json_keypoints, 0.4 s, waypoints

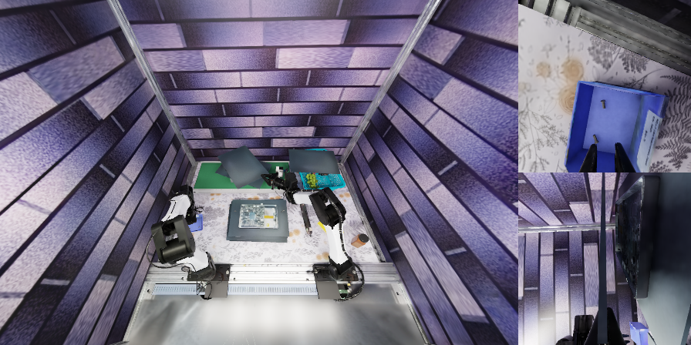R 480 37 163, 52 85 -4, -4 -2 -100, 4. L 227 448 82, -11 29 -95, 93 38 1, 17. Camera -99 47 920, 63 1 -78, 0 -100 -2
{"right": {"points": [418.3, -65.8, 168.3, 480.9, 37.1, 175.2, 479.9, 36.5, 151.6]}, "left": {"points": [240.2, 413.6, 195.7, 244.0, 455.0, 81.7, 210.2, 441.2, 81.4]}}

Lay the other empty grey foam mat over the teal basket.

{"right": {"points": [417.9, -65.9, 173.8, 480.4, 36.8, 180.2, 479.8, 36.5, 160.2]}, "left": {"points": [240.0, 413.3, 195.4, 244.3, 455.1, 81.4, 209.6, 441.0, 81.1]}}
